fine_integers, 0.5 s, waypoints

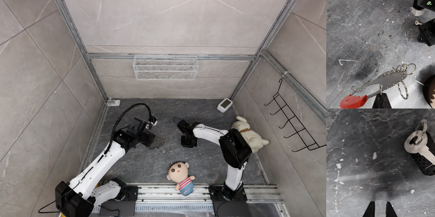R 283 -107 22, 2 -2 -100, -13 -99 2, 14. L 255 131 214, 44 -41 -80, -57 -82 11, 2. Camera -96 75 905, 63 -1 -78, 0 -100 1
28265,-10717,2195,31157,-2058,352,1357,25509,13149,21447,26286,-7712,8126,187

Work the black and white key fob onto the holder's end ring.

28293,-10576,2426,31158,-2025,269,1400,25717,13058,21634,26221,-7688,8265,38
